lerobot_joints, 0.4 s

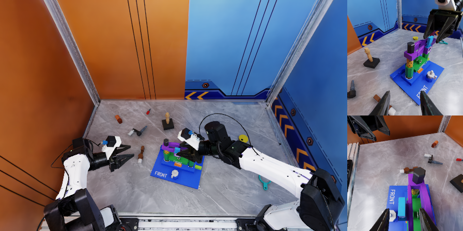R joints 41 82 56 -9 -29 -18, 257 23 202, 24 83 -51, 96 -27 1, 38. L joints 27 71 46 -59 75 83, 245 244 205, 45 -86 -25, -88 -47 0, 44. Camera -135 49 872, 66 1 -75, 1 -100 -1
{"right_j1.pos": 40.9, "right_j2.pos": 81.9, "right_j3.pos": 56.3, "right_j4.pos": -9.3, "right_j5.pos": -29.1, "right_j6.pos": -18.0, "right_grip.pos": 42, "left_j1.pos": 26.7, "left_j2.pos": 71.4, "left_j3.pos": 46.5, "left_j4.pos": -58.7, "left_j5.pos": 75.5, "left_j6.pos": 82.7, "left_grip.pos": 48}

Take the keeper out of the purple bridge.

{"right_j1.pos": 41.7, "right_j2.pos": 82.5, "right_j3.pos": 56.3, "right_j4.pos": -8.2, "right_j5.pos": -28.1, "right_j6.pos": -16.8, "right_grip.pos": 42, "left_j1.pos": 26.7, "left_j2.pos": 71.4, "left_j3.pos": 46.5, "left_j4.pos": -58.7, "left_j5.pos": 75.5, "left_j6.pos": 82.7, "left_grip.pos": 48}
